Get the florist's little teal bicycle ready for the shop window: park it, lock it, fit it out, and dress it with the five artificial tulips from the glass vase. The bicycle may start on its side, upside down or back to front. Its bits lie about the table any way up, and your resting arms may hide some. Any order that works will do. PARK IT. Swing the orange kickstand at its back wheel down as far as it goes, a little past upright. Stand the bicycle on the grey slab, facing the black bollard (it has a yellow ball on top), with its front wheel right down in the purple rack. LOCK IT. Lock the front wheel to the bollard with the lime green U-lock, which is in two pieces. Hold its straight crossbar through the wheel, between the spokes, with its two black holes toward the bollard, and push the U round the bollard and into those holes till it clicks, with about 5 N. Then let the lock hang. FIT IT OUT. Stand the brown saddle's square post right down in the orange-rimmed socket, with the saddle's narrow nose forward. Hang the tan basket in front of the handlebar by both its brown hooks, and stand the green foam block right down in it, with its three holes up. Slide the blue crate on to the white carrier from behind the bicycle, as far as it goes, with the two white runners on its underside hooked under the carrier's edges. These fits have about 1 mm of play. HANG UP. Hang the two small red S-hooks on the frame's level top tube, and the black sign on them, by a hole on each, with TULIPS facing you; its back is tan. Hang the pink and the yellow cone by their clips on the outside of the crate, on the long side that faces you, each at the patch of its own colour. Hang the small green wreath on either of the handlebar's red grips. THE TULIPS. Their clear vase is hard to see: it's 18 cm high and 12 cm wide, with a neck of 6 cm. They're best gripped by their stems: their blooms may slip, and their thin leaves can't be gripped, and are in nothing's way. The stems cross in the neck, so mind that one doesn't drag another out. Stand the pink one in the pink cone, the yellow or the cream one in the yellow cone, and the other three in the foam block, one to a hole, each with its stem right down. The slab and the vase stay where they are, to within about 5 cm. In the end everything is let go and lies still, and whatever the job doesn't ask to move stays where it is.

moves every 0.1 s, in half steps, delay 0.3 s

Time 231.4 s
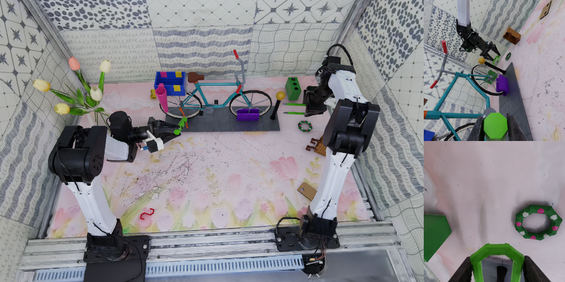C559 R597697407490597520497520402048 L472679368599500512506586450020

hold
hold
L530504504506500500490
L560506507512500503490
L581506512516500503490
L587504520520496505490
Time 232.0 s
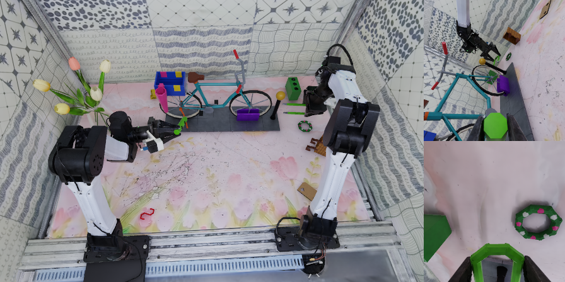C559 R597697407490597520497520402048 L472679368599500511506587451020

L581508526522492505490
L579512528520490505490
L581518524520488505490
L581520522522488505490
L579518520522486505490
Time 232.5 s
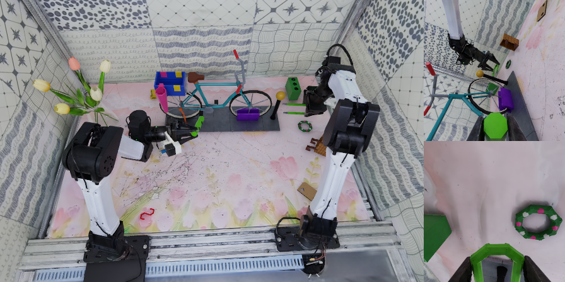C559 R597697407490597520497520402048 L489680367600500505501592462020

L581518520524486505490
L581520520526486507490
L579522520526486507490
L579524520526484507490
L579526522528484507490
